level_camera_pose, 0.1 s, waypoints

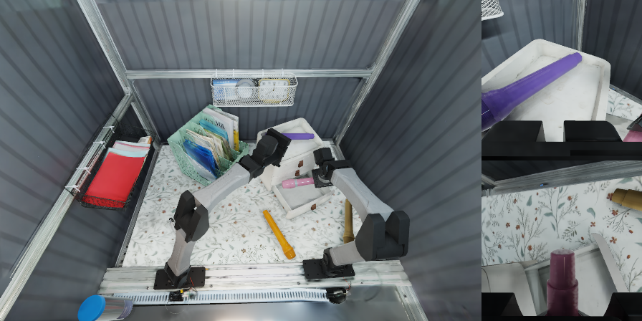R 343 756 472, 38 84 39, 10 38 -92, 30. L 171 645 532, 65 34 68, 72 1 -70, 0. Camera 899, -1 79 62, 100 1 0
R586689368538584539510538408030 L543661383565534568572501430000

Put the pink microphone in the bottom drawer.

R586693368537584539511538408000 L542669382563541566572500431000
